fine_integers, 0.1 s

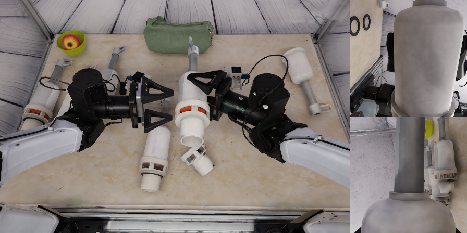R 339 -36 217, 51 85 -14, -14 -7 -99, 70. L 286 30 215, 6 -100 -8, 19 -6 98, 85. Camera 5 1 695, 47 2 -88, 1 -100 -1
33857,-3579,21685,-16376,5275,-3363,7013,28626,3046,21528,16352,2042,-919,8462

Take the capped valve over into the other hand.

33857,-3579,21686,-16375,5275,-3363,5440,30516,-318,22210,16192,1987,-484,8546
